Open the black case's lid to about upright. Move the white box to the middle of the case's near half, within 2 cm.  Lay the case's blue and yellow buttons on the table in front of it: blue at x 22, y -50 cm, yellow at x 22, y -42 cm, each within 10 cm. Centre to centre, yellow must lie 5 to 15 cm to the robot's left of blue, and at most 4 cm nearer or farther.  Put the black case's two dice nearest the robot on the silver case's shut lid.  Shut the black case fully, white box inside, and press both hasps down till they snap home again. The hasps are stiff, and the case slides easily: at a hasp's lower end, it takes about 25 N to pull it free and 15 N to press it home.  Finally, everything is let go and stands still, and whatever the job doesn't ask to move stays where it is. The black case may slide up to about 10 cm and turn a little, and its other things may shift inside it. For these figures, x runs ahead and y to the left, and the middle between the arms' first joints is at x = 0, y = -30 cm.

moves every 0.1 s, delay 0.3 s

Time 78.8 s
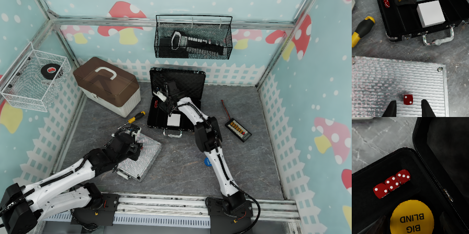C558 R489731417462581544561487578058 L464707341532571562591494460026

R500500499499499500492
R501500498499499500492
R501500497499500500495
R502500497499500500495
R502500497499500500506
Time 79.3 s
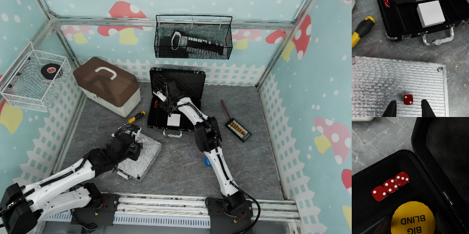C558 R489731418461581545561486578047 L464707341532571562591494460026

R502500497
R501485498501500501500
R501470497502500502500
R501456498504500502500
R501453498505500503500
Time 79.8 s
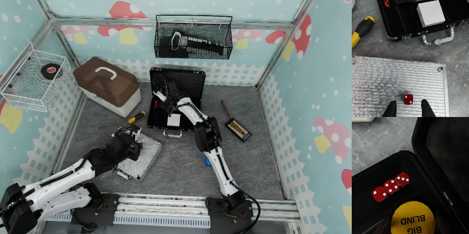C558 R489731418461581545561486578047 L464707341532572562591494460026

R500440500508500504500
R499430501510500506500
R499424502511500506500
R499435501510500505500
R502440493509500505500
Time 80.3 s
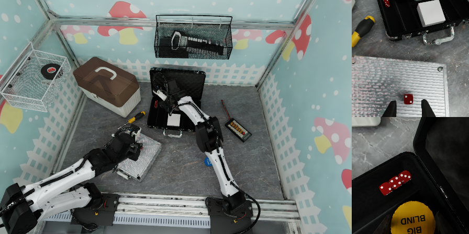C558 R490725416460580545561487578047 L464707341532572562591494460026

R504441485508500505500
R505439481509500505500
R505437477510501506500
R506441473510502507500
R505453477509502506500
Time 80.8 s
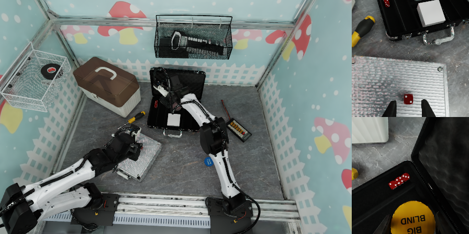C558 R492711411459578547561485578047 L464707341532572562591494460026

R507463477508504506500
R510472476507506506500
R512479474505507505500
R512477474506508505500 L503501514499498502500
R512476475507508506500 L506503528499495503500
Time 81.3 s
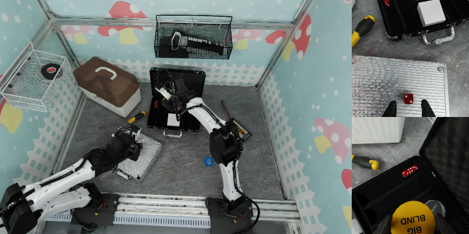C558 R495702399457576549562485577047 L464707341532572562591494460026

R515479472506509506500 L510502541499494504500
R510478483506508506500 L510492538503495501500
R510479484506508506500 L511485541505494499500
R511481481506509506500 L511486544505494500500
R516487471504509505500 L511491550504492502500
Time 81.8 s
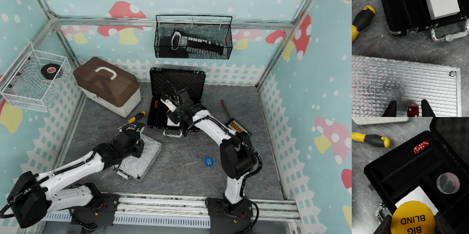C558 R502705383460578548567489574047 L465713346524578558593498464026

R511483479505508505500 L509492541504494502500
R510481482506508505500 L507492541504494502500
R512484480505509505500 L507492543503493503500
R517489472503509504500 L508494550503491503500
R513487480504508504500 L506495540502493503500
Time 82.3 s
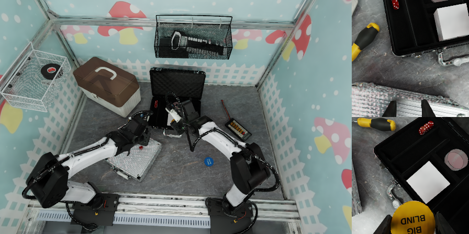C558 R507706370461578549572493569047 L469713360518578559595501470026

R513486480505509505500 L503498537501493504500
R514490477504509505500 L503499539501492505500
R517494470503510505500 L504500546500490505500
R512489481504508505500 L502501536500492504500
R512493482503509504500 L500502535500492505500
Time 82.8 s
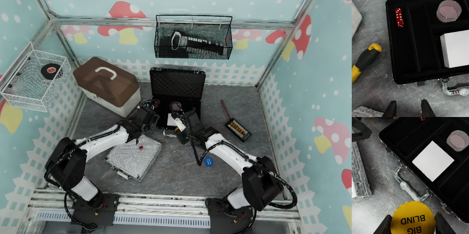C558 R513709356463579549577496564047 L474713376511578561597504477026

R514500480501509502500 L499503536499492506500
R517508472499510501500 L502504544499491506500
R514503480500509501500 L499504533499492505500
R513507483500509501500 L495509529499493505500
R512515484500509501500 L493513528498494505500
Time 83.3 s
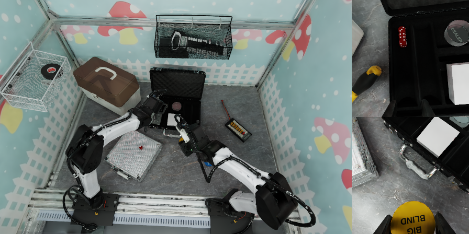C558 R518712343465580549580499559047 L479714391503579561598508485026

R512521482500509500500 L494515534499494504500
R507524490502508501500 L492518531499495504500
R502520502505507503500 L491518525500497503500
R498511510507506505500 L492512518500498503500
R496509512507504504500 L495509516
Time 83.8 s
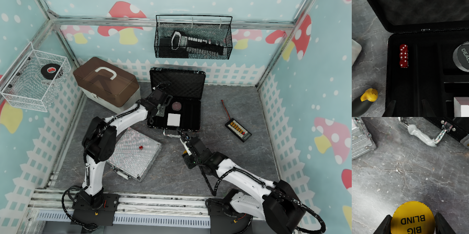C558 R523723332470585545584500555047 L480718402497580560599511490026

R495506512507504504500 L497505517
R496503512507503503500 L498504514
R497503510506503502500 L497504513
R497501510506503502500 L498503512
R498501509505503502500 L498502512
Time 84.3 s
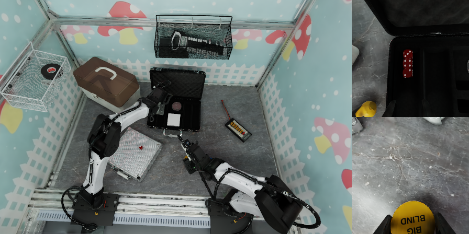C558 R524732331471585545585501553047 L478723406495581559599512492026

R498499509505503502500 L499502511
R498499509505503502500 L499502510
R498499509505503502500 L499501509
R499501508504503501500 L499501509
R499501508504503501500 L499501509
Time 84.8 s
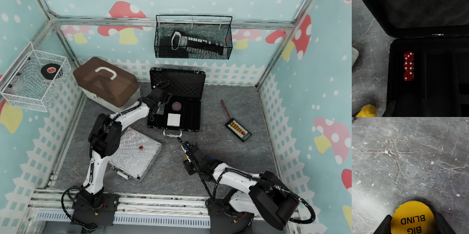C558 R524736331472585545585501552047 L478723407494581559599513492026

R498499508505503501500 L498501508
R499498507504503501500 L498501505
R500498506504502500500 L498500502
R501499505503502500500
R501499504503502500500
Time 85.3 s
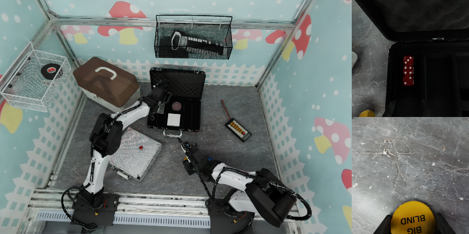C558 R524737331471584546585501552047 L478724409494580560599513492026

R501499504503502500500
R502499504
R501498503
R501498502
R501499502
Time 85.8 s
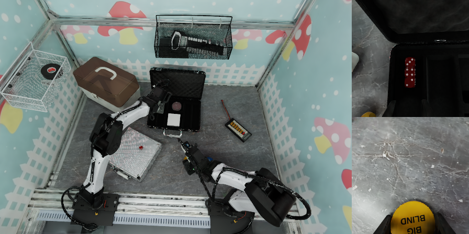C558 R524737332471583548586500552047 L478724409494580560599514492026

hold
hold
hold
R499499500500500500514
R499499500500500500512
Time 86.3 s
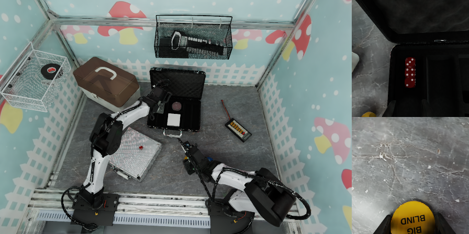C558 R525737332472583549586499551047 L478724409494580560599514492026

R499499500500500500507
hold
hold
hold
R498484501503500504500
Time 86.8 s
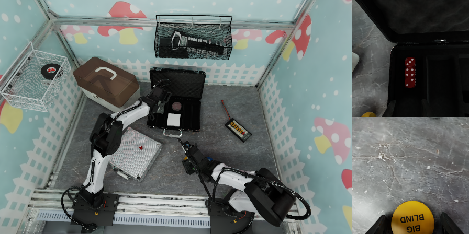C558 R525737332473583549586499550059 L478724409494580560599514492026

R497469502507500508500
R496456504510500511500
R502456505509500510500
R509465505505500505500
R517472513
R521473522499498499500
R519473526499497498500
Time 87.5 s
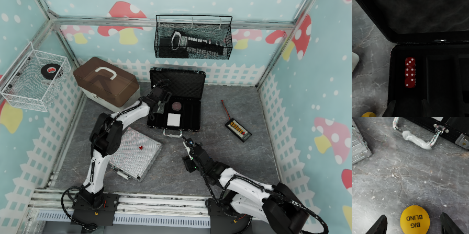C558 R523724334464573558587503550059 L478724409494580560599514492026

R516471525499495499500
R513472523499493499500
R513471524499493499500
R510470527502495500500
R506469529503496501500
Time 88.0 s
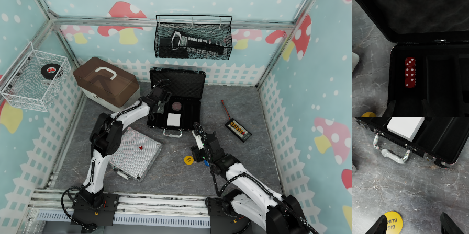C558 R534713345468573560589502545059 L478724409494580560599514492026

R505469530504498502500
R502476521504498502500
R500475524505500502500
R498474528507502502500
R498467538509504503500
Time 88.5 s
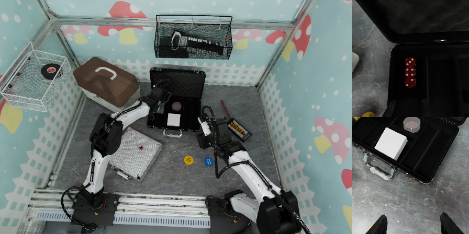C558 R539704356469572562590501544059 L478724409494580560599514492026

R500472530508504503500
R498470534510506503500
R497469538511509503500
R495465546512512504500
R493462549513513505500 L499504504
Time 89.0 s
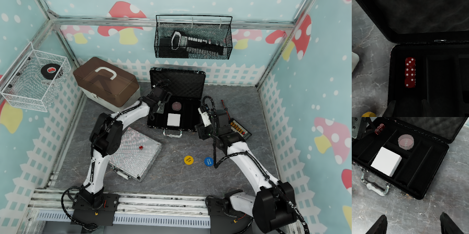C558 R538698365470569566591500541059 L478724409494580560599514492026

R491461548514514505500 L499509509500499500500
R491463546514514505500 L498512512
R492464546514514504500 L498515514500498500500
R493463547514515504500 L497515515
R493463547514515504500 L498512515
